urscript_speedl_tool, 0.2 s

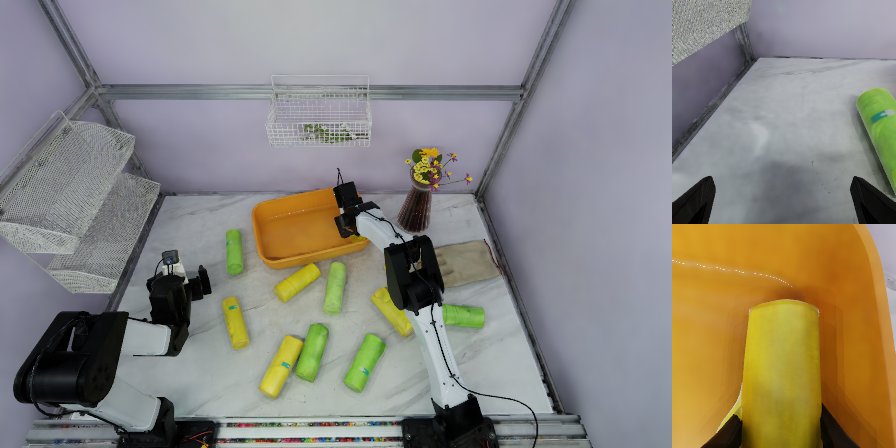R 55 853 700, 4 81 58, 93 -24 27, 40. L -410 796 484, -29 36 88, 96 10 28, 94. Camera 883, 0 77 63, 100 0 0

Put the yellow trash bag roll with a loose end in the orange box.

speedl(in_tool([0.004, -0.002, 0.002, 0.01, 0.00, 0.00]), a=5) # right
rq_move(103) # right
speedl(in_tool([0.000, 0.000, 0.000, 0.00, 0.00, 0.00]), a=5) # left
rq_move(0) # left
